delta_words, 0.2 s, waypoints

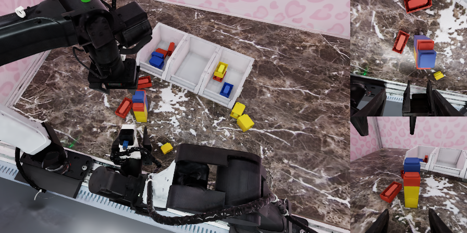R -109 633 259, 0 15 99, 100 0 0, 54. L -138 535 333, 2 100 0, 100 -2 -2, 61. Camera 714, 0 90 43, 100 -1 0

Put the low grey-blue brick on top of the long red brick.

R right 3 up 5 near 2 tipaway 1 cw 1 open 1 L left 5 down 1 near 5 tipnear 1 tipleft 1 open 1
